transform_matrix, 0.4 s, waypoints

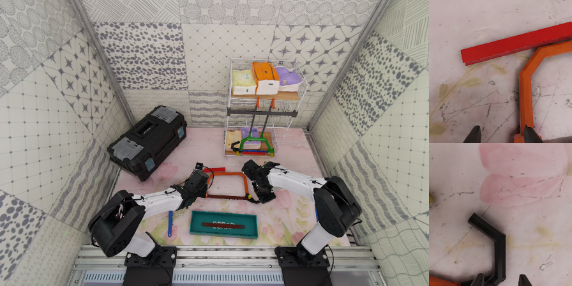R 237 -179 62, 8 -23 -97, -94 -34 0, 31. L 296 128 66, 65 -12 -75, -20 -98 -2, 39. Camera -119 62 894, 63 -1 -78, 0 -100 1
right matrix: 0.328 -0.941 0.081 0.237 -0.912 -0.337 -0.234 -0.179 0.248 0.003 -0.969 0.062; gripper: 0.031
left matrix: 0.735 -0.196 0.649 0.296 -0.158 -0.980 -0.117 0.128 0.659 -0.017 -0.752 0.066; gripper: 0.039

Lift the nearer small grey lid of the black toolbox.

right matrix: 0.341 -0.935 0.096 0.238 -0.905 -0.354 -0.238 -0.180 0.256 -0.006 -0.967 0.068; gripper: 0.032
left matrix: 0.663 -0.172 0.728 0.292 -0.134 -0.985 -0.111 0.183 0.736 -0.024 -0.676 0.089; gripper: 0.040
